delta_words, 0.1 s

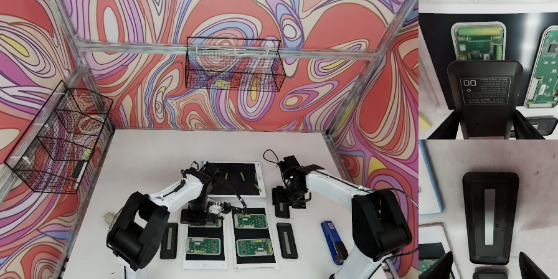R 320 851 415, -3 100 7, 99 3 -12, 75. L -20 838 359, -1 100 -2, -3 -2 -100, 58. Camera 894, 2 75 66, 100 -3 0

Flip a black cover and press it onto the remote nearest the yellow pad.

R close 1 L right 27 down 13 away 5 tipaway 2 ccw 1 tipright 1 close 40
